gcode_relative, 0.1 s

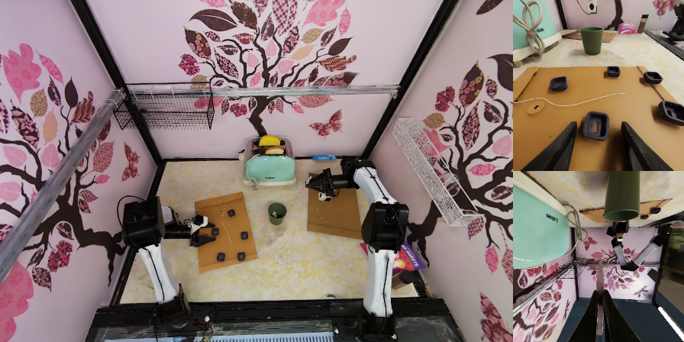R 458 -129 207, -2 98 -22, -100 -2 0, 9. L 308 267 21, 22 -91 -36, -97 -24 0, 60. Camera -85 39 907, 65 5 -76, 8 -100 0

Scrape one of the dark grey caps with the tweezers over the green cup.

T1 G91 G1 X0.0 Y0.0 Z0.0 A0.0 B0.0 C0.0 S0.0
T2 G91 G1 X0.0 Y0.0 Z0.0 A0.0 B0.0 C0.0 S56.5
